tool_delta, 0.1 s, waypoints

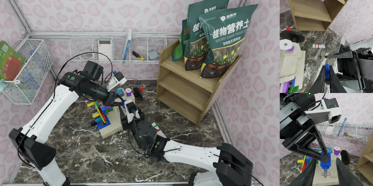R -68 581 410, -44 -4 90, 90 -1 44, 49. L -79 570 421, 79 62 0, 38 -48 -79, 7. Camera 879, -1 77 64, 100 1 0

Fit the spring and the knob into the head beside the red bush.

R495504478501500499499 L511468494512502510493
